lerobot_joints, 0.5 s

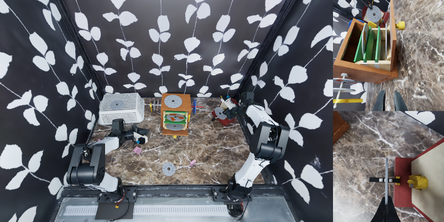R joints -15 107 85 -39 -24 -42, 459 -354 145, 54 28 -79, 52 -85 6, 3. L joints 1 86 35 9 59 98, 319 165 126, 39 -86 -33, -59 4 -81, 13. Camera -122 56 856, 64 -1 -77, -1 -100 1
{"right_j1.pos": -15.1, "right_j2.pos": 106.5, "right_j3.pos": 85.0, "right_j4.pos": -38.6, "right_j5.pos": -23.8, "right_j6.pos": -41.9, "right_grip.pos": 3, "left_j1.pos": 1.2, "left_j2.pos": 85.9, "left_j3.pos": 35.3, "left_j4.pos": 9.2, "left_j5.pos": 59.5, "left_j6.pos": 98.3, "left_grip.pos": 14}

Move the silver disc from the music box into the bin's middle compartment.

{"right_j1.pos": 3.2, "right_j2.pos": 84.2, "right_j3.pos": 76.8, "right_j4.pos": -49.3, "right_j5.pos": -1.8, "right_j6.pos": -44.5, "right_grip.pos": 0, "left_j1.pos": 1.2, "left_j2.pos": 85.9, "left_j3.pos": 35.3, "left_j4.pos": 9.2, "left_j5.pos": 59.5, "left_j6.pos": 98.3, "left_grip.pos": 13}
